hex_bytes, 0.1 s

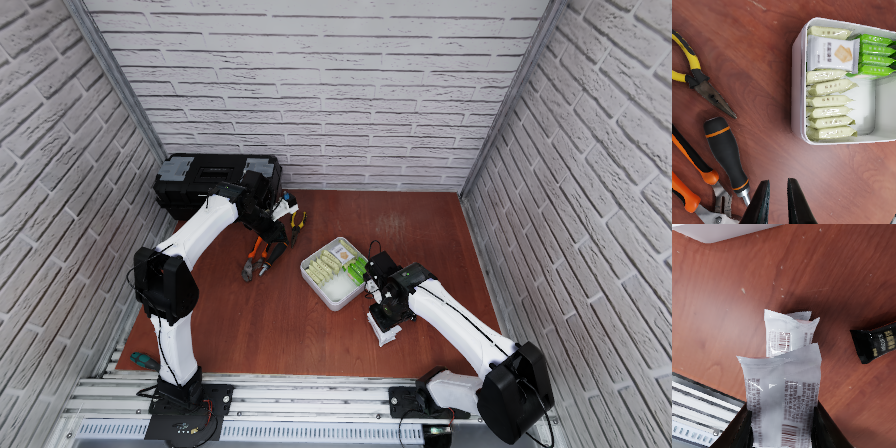R 146 790 290, -4 100 5, 88 1 47, 37. L -155 743 524, 43 89 12, 64 -21 -74, 16. Camera 900, 1 79 61, 100 -1 0

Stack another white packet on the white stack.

8097FE8317FE8117F89CA800800800800800800D52
